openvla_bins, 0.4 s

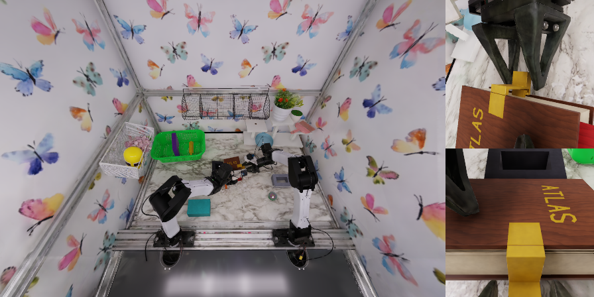R 143 126 958, -88 35 33, -6 -77 64, 39. L 78 146 897, 55 -16 82, 30 96 -1, 0. Camera 888, 0 -64 -77

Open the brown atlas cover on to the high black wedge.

128 129 129 128 129 128 83 128 127 128 128 128 128 0
